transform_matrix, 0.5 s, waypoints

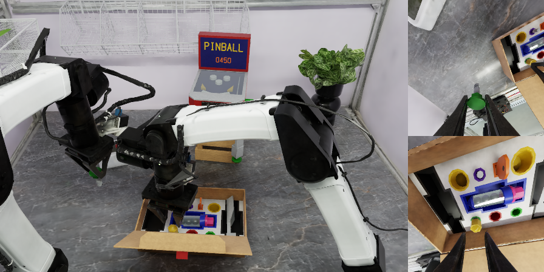R 164 74 80, 0 1 -100, -37 -93 -1, 33. L 237 239 166, 6 -4 -100, -58 -81 0, 27. Camera -357 22 678, 81 -3 -58, -4 -100 0
right matrix: 0.928 -0.372 0.001 0.164 -0.372 -0.928 0.013 0.074 -0.004 -0.013 -1.000 0.080; gripper: 0.033
left matrix: 0.812 -0.580 0.063 0.237 -0.578 -0.815 -0.044 0.239 0.077 -0.001 -0.997 0.166; gripper: 0.027

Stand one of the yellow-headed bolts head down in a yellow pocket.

right matrix: 0.826 -0.563 -0.007 0.168 -0.563 -0.826 0.017 0.071 -0.015 -0.010 -1.000 0.074; gripper: 0.034
left matrix: 0.812 -0.580 0.064 0.237 -0.578 -0.815 -0.045 0.239 0.078 -0.001 -0.997 0.167; gripper: 0.017
